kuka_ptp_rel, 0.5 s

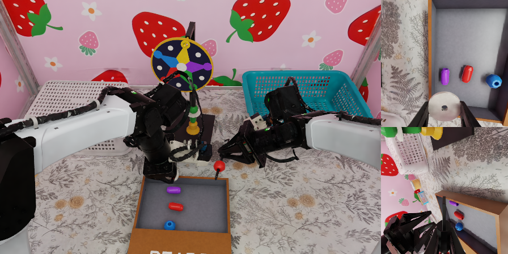R joints 16 99 62 -21 -45 52, 349 -82 131, 18 79 -59, -29 -53 -80, 14. L joints -37 106 85 -57 6 54, 300 54 112, 10 -21 -97, -99 1 -10, 39. Camera -119 0 714, 69 1 -73, 1 -100 0

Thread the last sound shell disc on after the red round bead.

R: GRIP(0.0)
L: PTP_REL {A1 -5.96, A2 0.53, A3 10.27, A4 -3.84, A5 -5.96, A6 -0.72}
L: GRIP(32.8)
